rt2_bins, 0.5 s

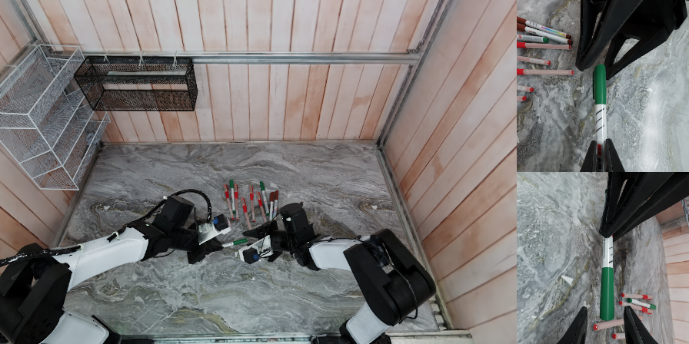R 280 -42 71, 29 81 -50, 68 20 71, 35. L 256 45 81, 17 -67 -72, -96 -26 1, 9. Camera -129 -61 878, 64 -1 -77, -2 -100 0

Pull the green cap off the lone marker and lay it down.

0 124 141 128 127 128 127 158 128 128 128 128 128 128 255
